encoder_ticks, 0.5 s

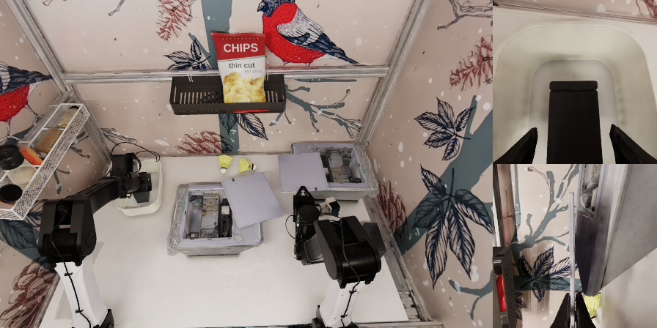R joints 8 102 25 73 17 84, 431 -296 137, 99 -16 -7, -9 -10 -99, 4. L joints 2 120 84 -14 -3 -4, 537 330 67, 63 8 -77, 12 -99 -1, 69. Camera -125 -85 900, 67 -1 -74, -3 -100 -1
2141,3208,2337,2881,2243,3009,4,2071,3412,3003,1884,2017,1998,69

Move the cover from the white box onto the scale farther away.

2141,3214,2336,2892,2242,3007,43,2071,3412,3003,1887,2017,1994,30
